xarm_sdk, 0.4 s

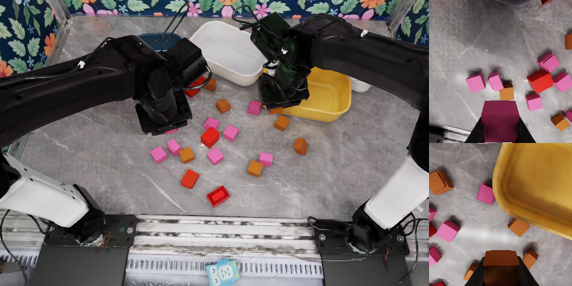R 291 -116 117, 18 1 -98, 16 -99 2, 31. L 213 133 131, 19 1 -98, 37 -93 6, 31. Camera -133 20 693, 48 2 -88, 3 -100 0
right.set_servo_cartesian([290.5, -115.6, 117.1, 178.9, -10.4, 9.7])
right.set_gripper_position(275)
left.set_servo_cartesian([212.8, 133.3, 131.1, 176.5, -10.6, 22.3])
left.set_gripper_position(274)

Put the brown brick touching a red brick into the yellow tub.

right.set_servo_cartesian([337.2, -131.2, 124.7, 179.8, -9.8, 14.6])
right.set_gripper_position(170)
left.set_servo_cartesian([269.0, 102.9, 140.7, 172.0, -13.2, 14.0])
left.set_gripper_position(172)
